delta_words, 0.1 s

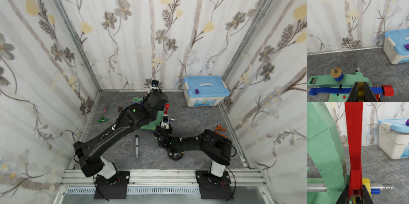R 80 744 447, 14 14 98, 99 1 -14, 18. L 11 507 450, 14 40 91, 99 0 -15, 10. Camera 897, 0 78 63, 100 0 0

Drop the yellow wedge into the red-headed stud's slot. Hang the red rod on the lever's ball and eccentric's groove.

R right 6 down 9 away 2 tipaway 0 close 14 L right 0 tipaway 0 close 10
